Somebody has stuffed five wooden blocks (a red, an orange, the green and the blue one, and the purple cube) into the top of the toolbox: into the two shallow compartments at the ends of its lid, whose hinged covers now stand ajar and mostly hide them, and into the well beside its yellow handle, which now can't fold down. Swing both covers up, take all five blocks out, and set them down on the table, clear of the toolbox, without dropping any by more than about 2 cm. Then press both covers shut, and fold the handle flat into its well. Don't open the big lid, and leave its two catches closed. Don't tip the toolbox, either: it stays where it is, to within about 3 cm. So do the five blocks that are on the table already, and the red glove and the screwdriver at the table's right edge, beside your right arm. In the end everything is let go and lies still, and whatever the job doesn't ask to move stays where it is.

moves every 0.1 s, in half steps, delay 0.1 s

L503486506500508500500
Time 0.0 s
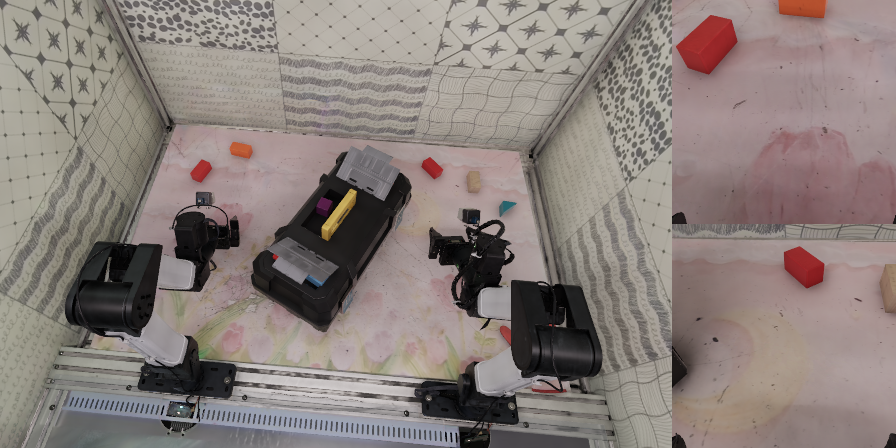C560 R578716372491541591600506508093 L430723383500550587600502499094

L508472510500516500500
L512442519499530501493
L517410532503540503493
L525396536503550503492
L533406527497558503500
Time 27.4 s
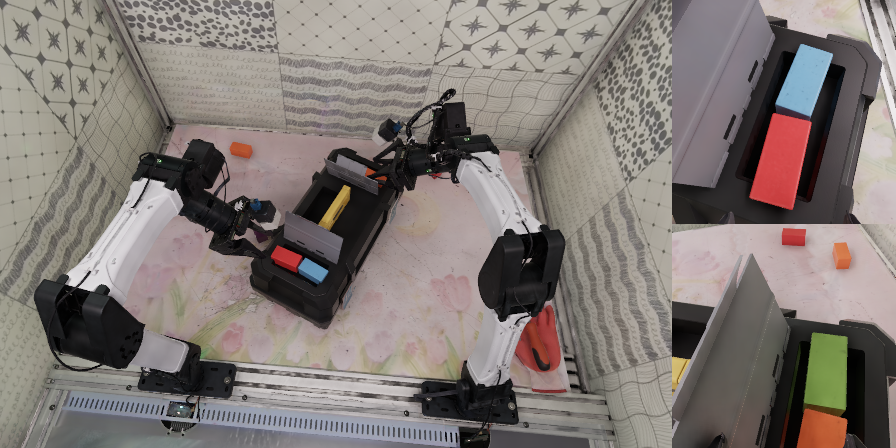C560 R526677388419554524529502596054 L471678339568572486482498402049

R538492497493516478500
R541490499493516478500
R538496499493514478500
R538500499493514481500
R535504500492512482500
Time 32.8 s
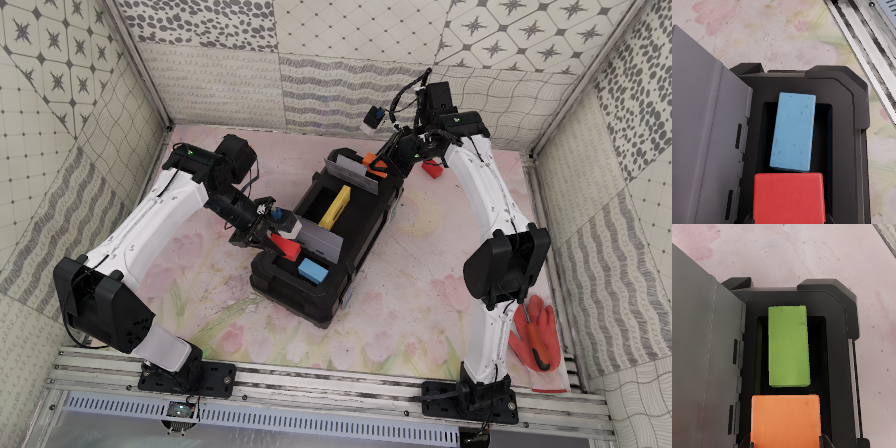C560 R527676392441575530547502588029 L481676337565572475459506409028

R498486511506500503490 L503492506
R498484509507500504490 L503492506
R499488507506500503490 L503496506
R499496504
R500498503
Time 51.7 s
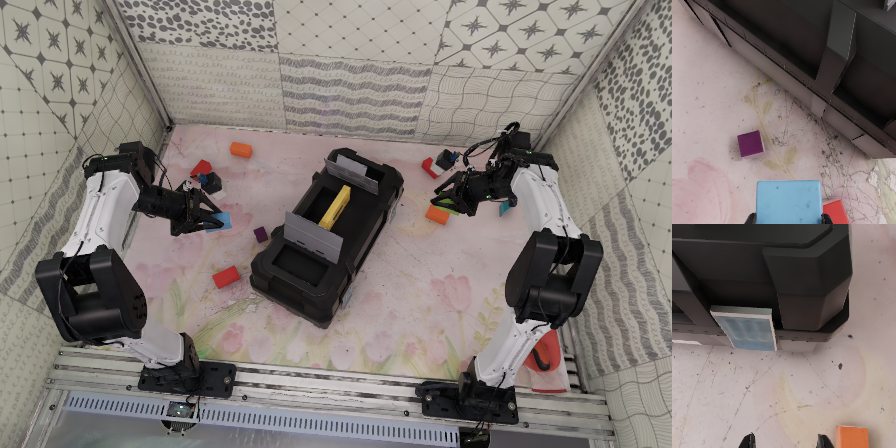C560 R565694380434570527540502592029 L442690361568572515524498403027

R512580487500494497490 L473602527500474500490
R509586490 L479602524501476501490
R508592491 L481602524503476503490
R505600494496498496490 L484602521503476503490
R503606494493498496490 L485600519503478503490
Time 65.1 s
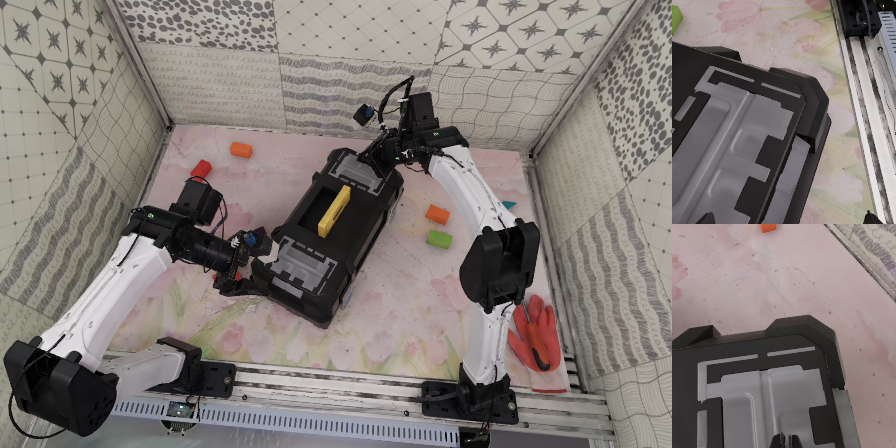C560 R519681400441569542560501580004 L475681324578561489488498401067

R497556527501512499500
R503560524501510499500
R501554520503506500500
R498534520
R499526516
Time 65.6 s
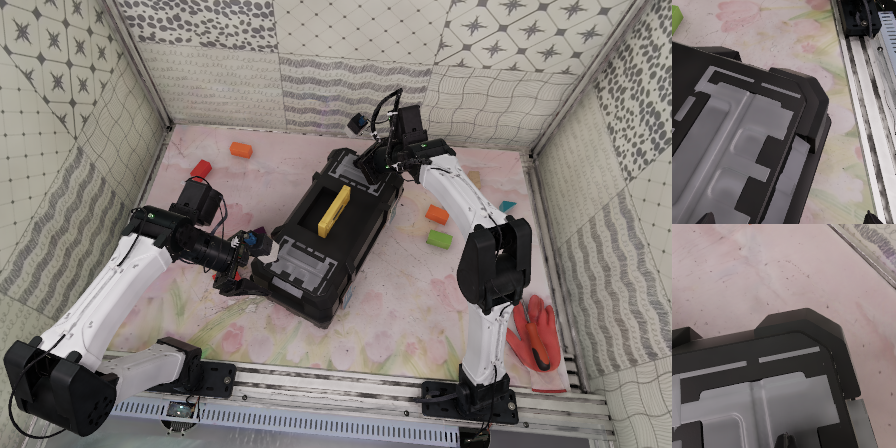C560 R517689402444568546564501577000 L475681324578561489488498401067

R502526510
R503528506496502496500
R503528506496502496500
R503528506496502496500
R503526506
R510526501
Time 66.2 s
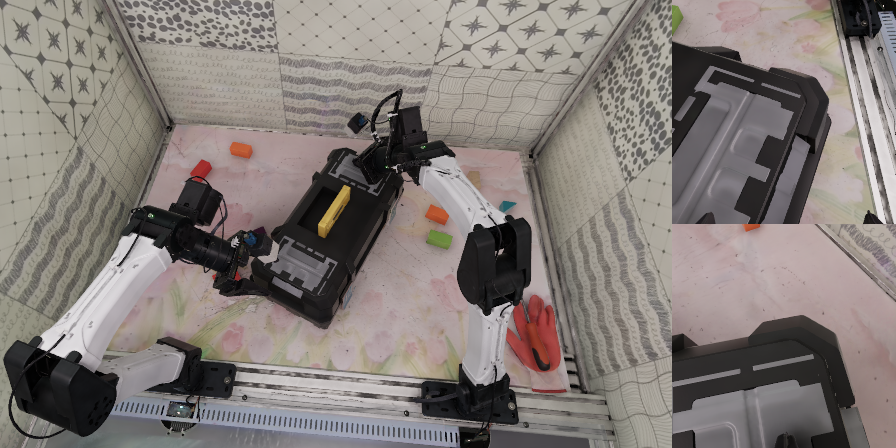C560 R517689403443567548564500577000 L475681324578561489488498401067

R514526496
R519526493
R525526487493500496500
R527526482490500496500
R530526479488500495500
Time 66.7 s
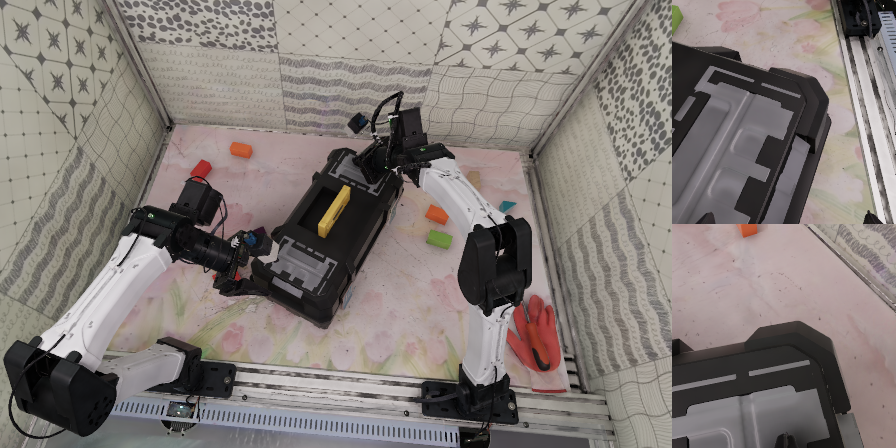C560 R517689404443565550564498577000 L475681324578561489488498401067

R536526475488500495500
R537526474487500494500
R533526476487500494500
R527526479487500494500
R523526480488500492500
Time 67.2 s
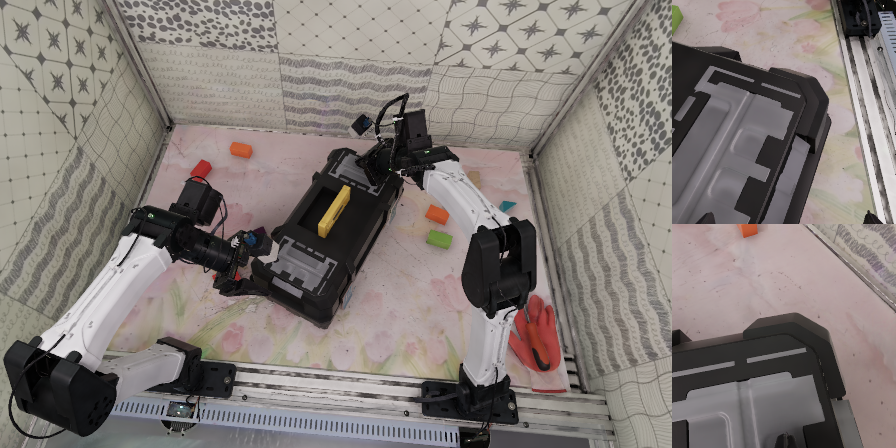C560 R519689403442564550564498577000 L475681324578561489488498401067

R523526480488500492500
R523526480487500494500
R523526480487500494500
R522524482487502494500
R518524484487502494500
R512522487490502493500
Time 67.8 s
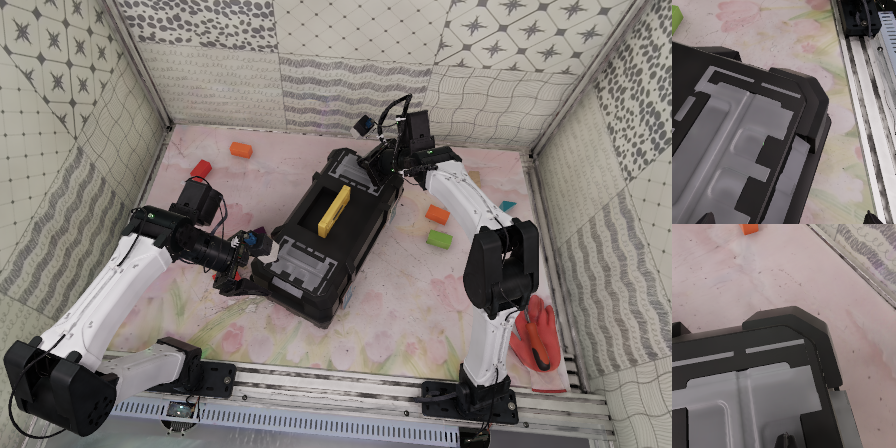C560 R520689402442565549564499577000 L475681324578561489488498401067

R507522490491500495500
R505522491493500496500
R504520493493502496500
R504520493491502498500
R504520493491502498500
R504520493491502498500
R504520493491502498500
R503520494491502498500
R503520494491502498500
R503520494491502498500
R503520494493502496500
R503520494491502498500
R503520494491502498500 L510500507500492503500
R503520494491502498500 L519498512499486504500
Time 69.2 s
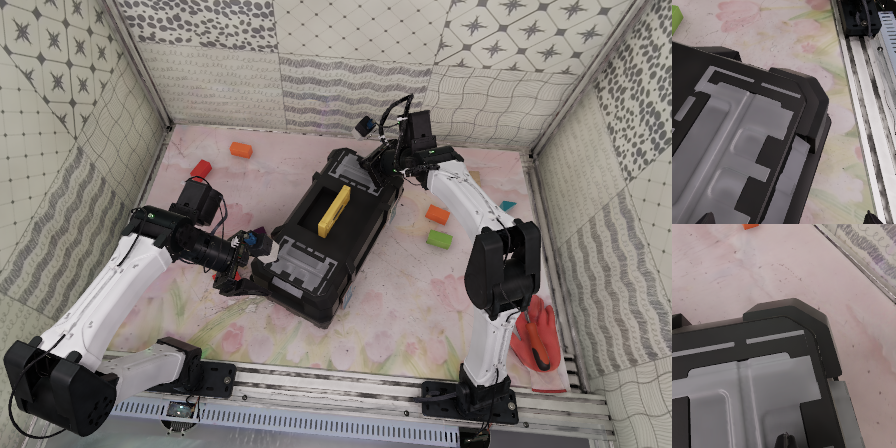C560 R521689401442566548563499577000 L475681324578561489488497401067

R503520494493502496500 L537496525498474509487
R503520494491502498500 L547496537496462513487
R503520494491502498500 L558496549497452516482
R503520494493502496500 L561492561497444516489
R503520494491502498500 L563486570499440516483
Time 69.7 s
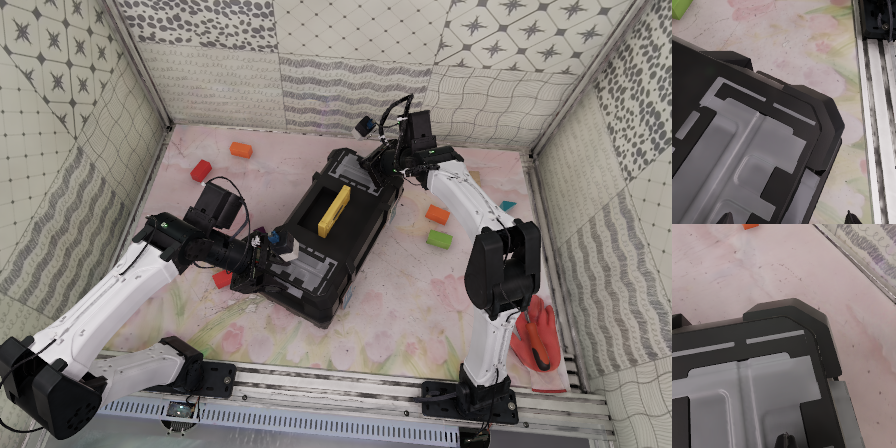C560 R521689401442566548563499577000 L483681324573568496500494400048

R503520494491502498500 L565478577499436516488
R503520494491502498500 L567476582502436515483
R503520494491502498500 L565476580504434514489
R503520494491502498500 L562478578504434514483
R503520494493502496500 L562480575504436514488
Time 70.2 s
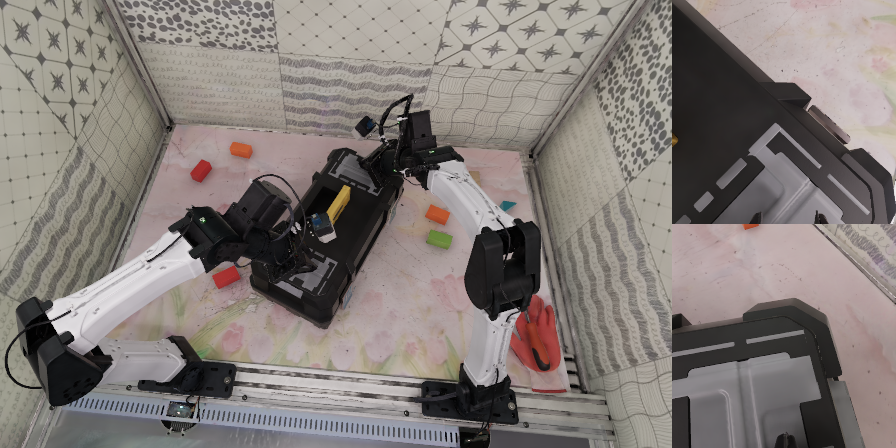C560 R521689401442566548563499577000 L496681332561578513530493405021

R503520494491502498500 L557480571505440512488
R503520494491502498500 L550486567503444511494
R503520494493502496500 L542508570502452510492
R503520494493502496500 L538528577503462508500
R503520494491502498500 L531538573503474506500
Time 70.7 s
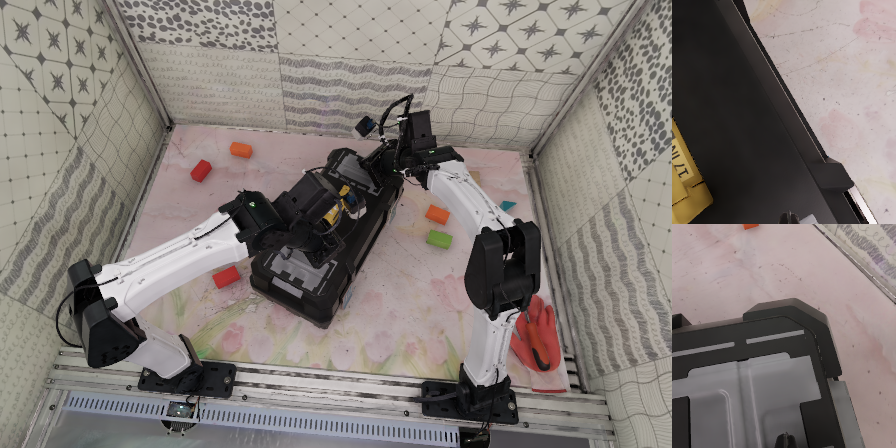C560 R521689401442566548563499577000 L507680342547584528555496417000

R503520494491502498500 L528536568506484500500
R503520494491502498500 L521510554508488494500
R503520494491502498500 L518492543511492491500
R503520494491502498500 L501488538510494492500
R503520494491502498500 L482490543508494494500
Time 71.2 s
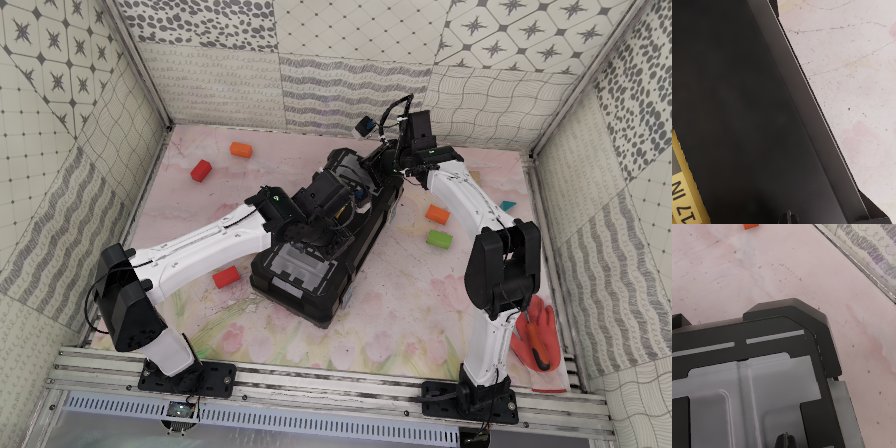C560 R521689401442566548563499577000 L510687348542586530561497421000

R503520494491502498500 L463490550507496495500
R503520494491502498500 L453490549508498497500
R503520494491502498500 L453490541507502495500
R503520494493502496500 L451488539510502495500
R503520494491502498500 L452496538510504495500
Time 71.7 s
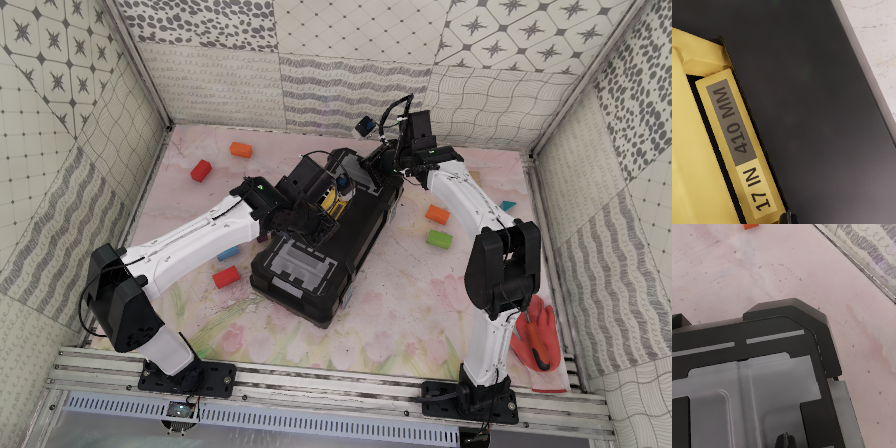C560 R521689401442566548563499577000 L501687355541586531564497423000

R503520494491502498500 L455504535508504497500
R503520494491502498500 L463514532508504497500
R503520494493502496500 L473520527508504497500
R503520494491502498500 L487524521508504497500
R503520494491502498500 L498524517510504495500
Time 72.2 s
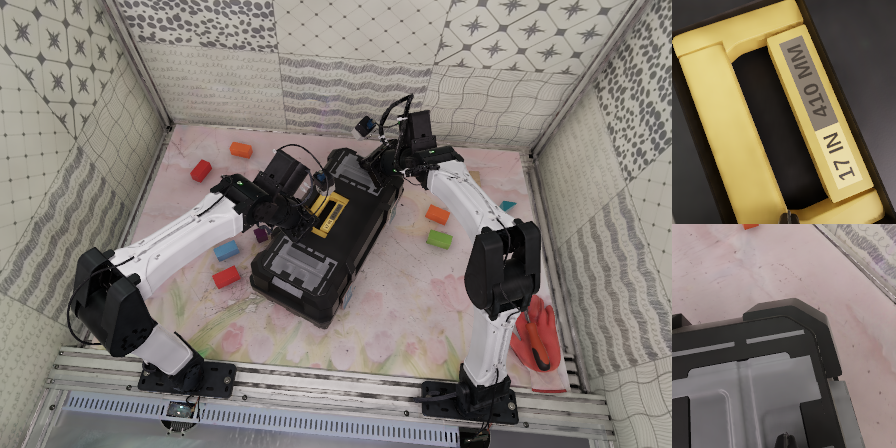C560 R521689401442566548563499577000 L492691360541586531564497423000

R503520494491502498500 L502516515510502495500
R503520494493502496500 L502516515506502497500
R503520494491502498500 L502516515
R503520494491502498500 L502516515
R503520494491502498500 L502516515
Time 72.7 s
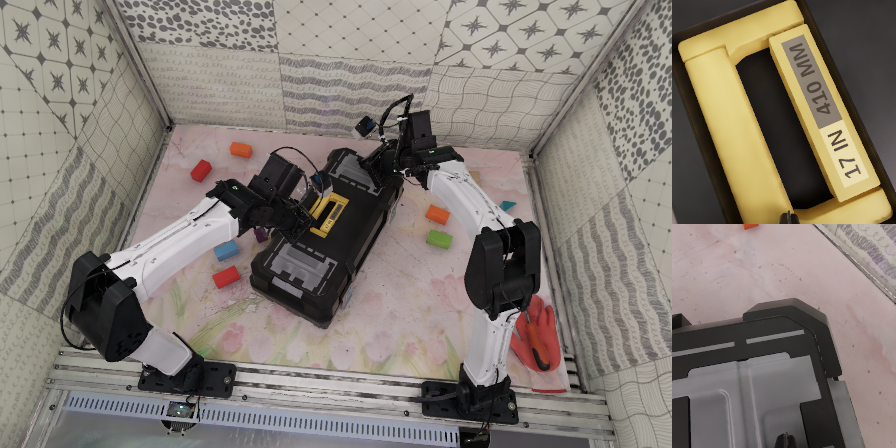C560 R521689401442566548563499577000 L492691360544584533563498422000

R503520494493502496500 L502516513
R503496494491502498500 L501494511
R503474494491502498500 L499472504
R515438484494500497500 L487430494
R523402483 L477388484
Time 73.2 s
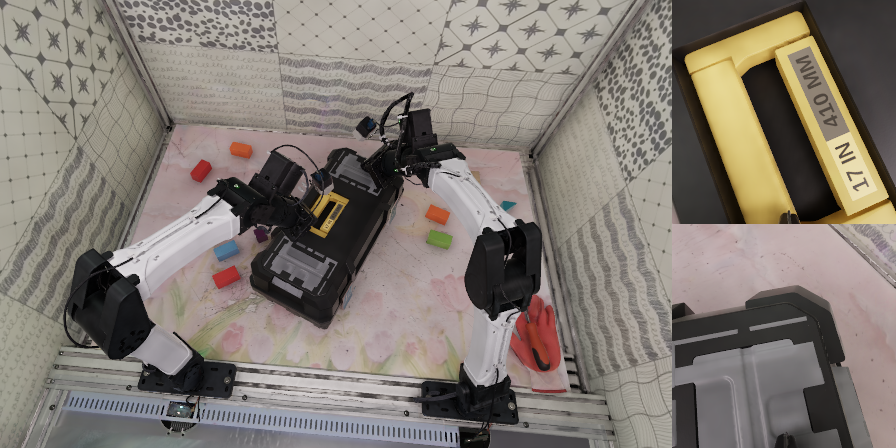C560 R523689399445570545564501577000 L492691361544584533563498422000

R536382478509498505540 L462370474503498500540
R540362477519498509540 L450378460503498500540
R521368489527496511540 L454422458499500501540
R496372504535494515540 L467450468499500501540
R477386520538492518540 L483470480500500500540
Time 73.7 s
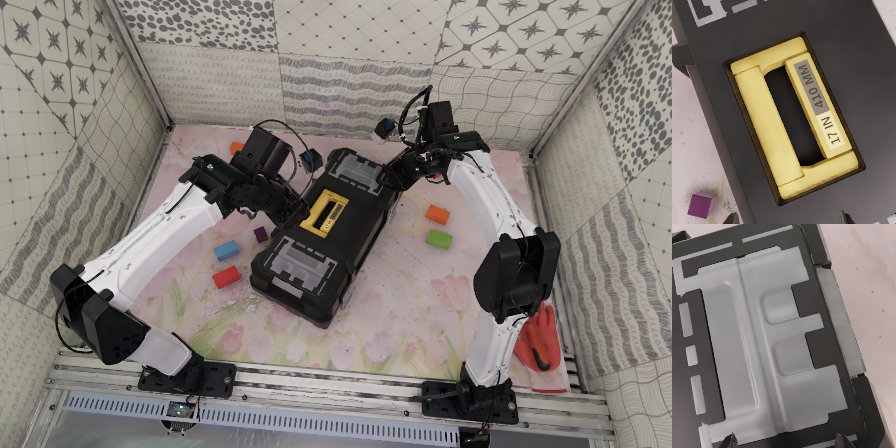C560 R535685390452580536568508573055 L487674359543584534563498423055

R469398529538490518528 L492476488501502499529
R468400533538490518512 L495472493504500496512
R468400533538492518505 L497470494506500497505
R471406533536492517500 L498470496507500495500
R475426528532494513500 L500472497507500495500
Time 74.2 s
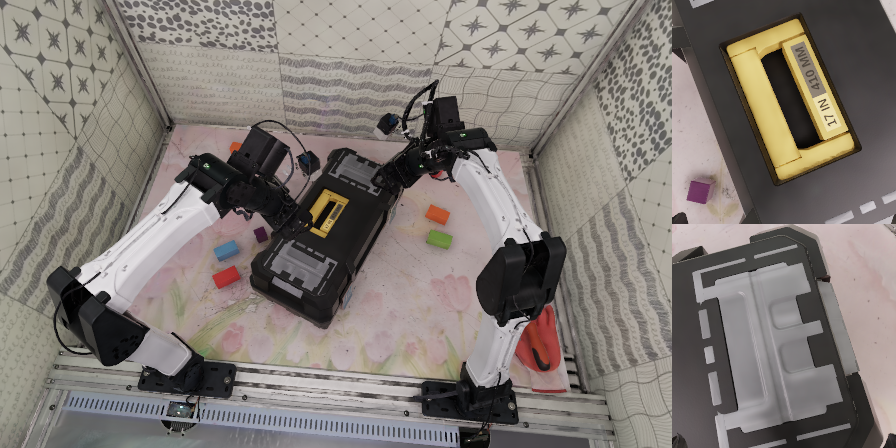C560 R534679390449577538566507574092 L486673357542585532563498423092

R480448525526496510500 L500482497
R486472522517498505500 L503494500
R491488519511500502500
R496498513 L501504501
R499502510 L500504503
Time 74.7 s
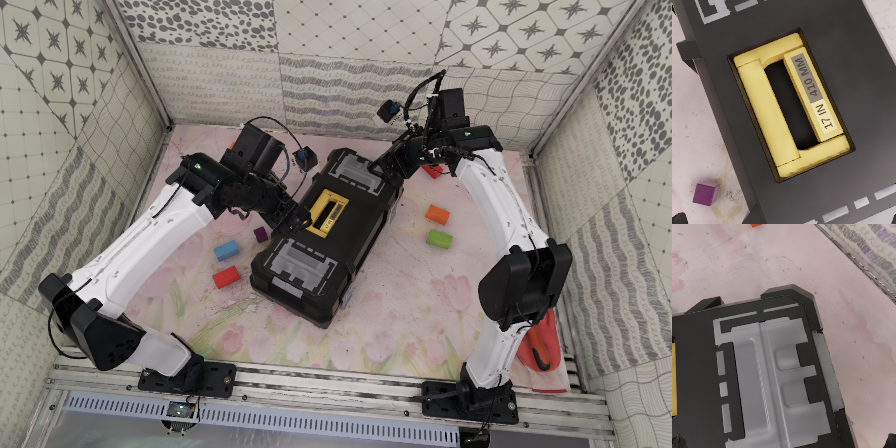C560 R531671393444569546564501577092 L486670357543583534563499423092

R500506506 L500504503
R503510503 L501504501
R503512500 L501504501
R503512500 L501504501
R503512500 L500504503
R503512500 L500504503
R503512500 L500504503
R503510500 L501504501
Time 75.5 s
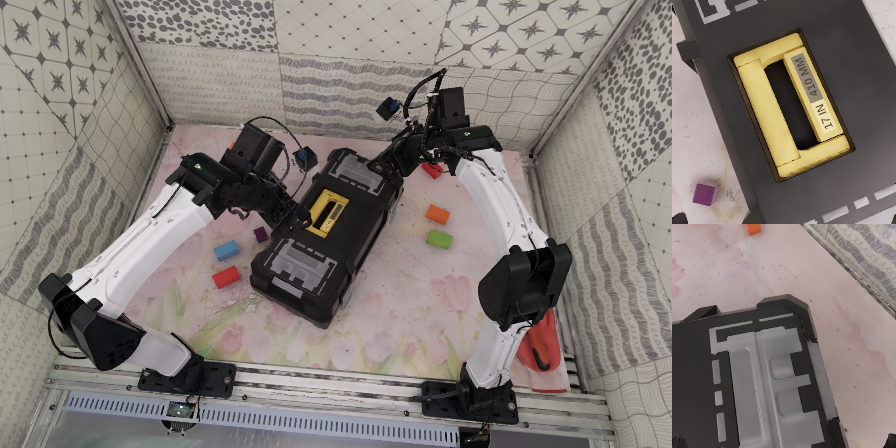C560 R531670394444568547564500577092 L486670357543583534563499423092

R501510499 L501504501
R501508499 L501504501
R501506499 L500504503
hold
hold
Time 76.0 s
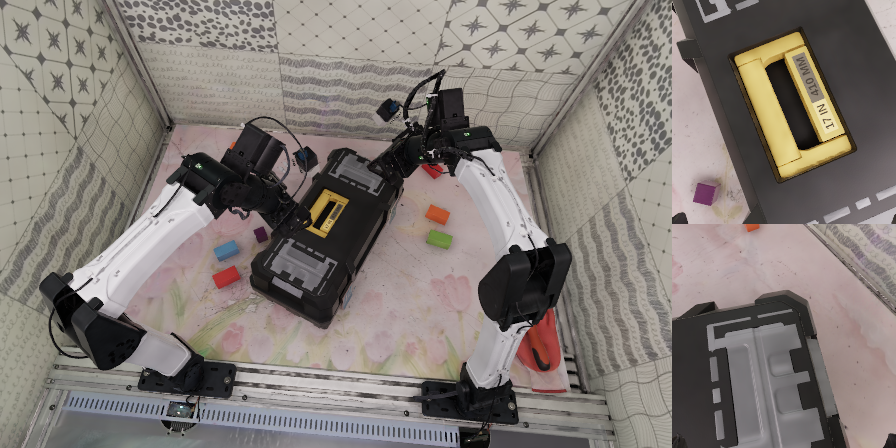C560 R531671394445569547565500576092 L486670357543584534563499423092

hold
hold
hold
hold
hold
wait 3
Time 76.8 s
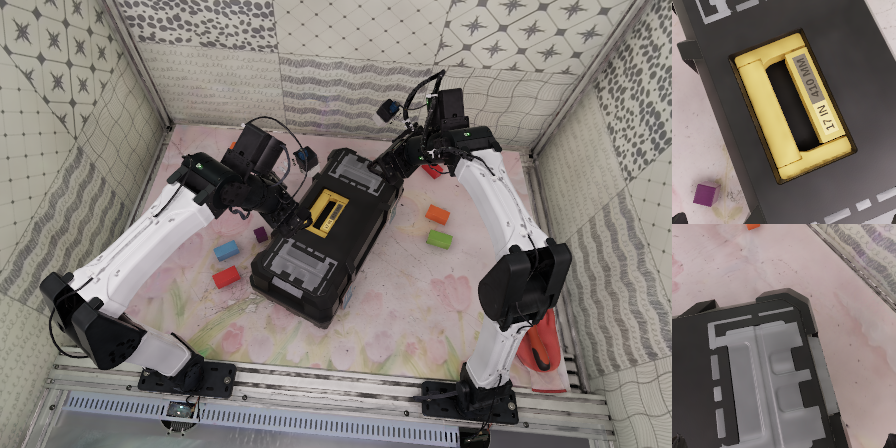C560 R531671394445569547565500576092 L486670357543583534563499423092

hold
hold
hold
hold
hold
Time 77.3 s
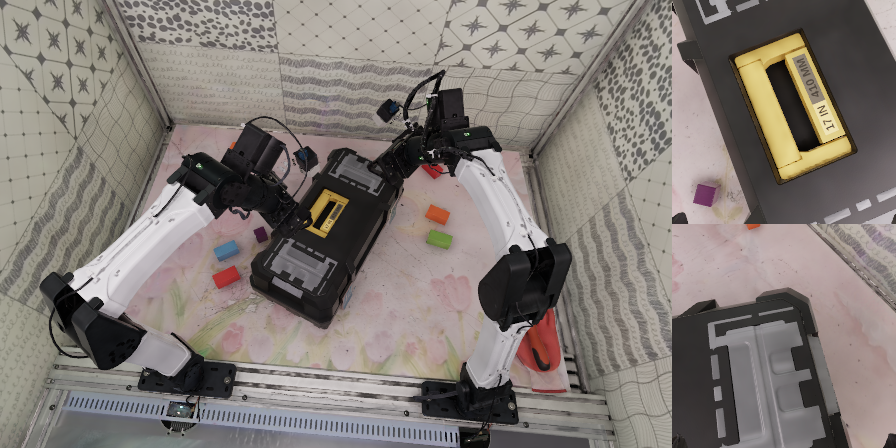C560 R531671394445569547565500576092 L486670357543583534563499423092

done
